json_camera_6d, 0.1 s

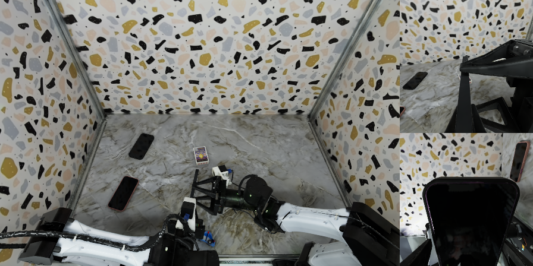R -10 190 699, -99 -11 10, -1 72 70, 83. L -26 213 675, 15 -68 72, 99 15 -6, 9. Camera 889, 1 -65 -76
{"right": {"position": [-0.010, 0.190, 0.699], "rotation": [0.151, -0.689, 0.709, -0.009, 0.716, 0.698], "gripper": 0.083}, "left": {"position": [-0.026, 0.213, 0.675], "rotation": [0.063, -0.716, -0.695, 0.987, 0.150, -0.065], "gripper": 0.009}}

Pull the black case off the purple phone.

{"right": {"position": [-0.011, 0.191, 0.700], "rotation": [0.149, -0.688, 0.710, -0.008, 0.717, 0.697], "gripper": 0.081}, "left": {"position": [-0.027, 0.212, 0.674], "rotation": [0.029, -0.711, -0.702, 0.988, 0.129, -0.089], "gripper": 0.000}}
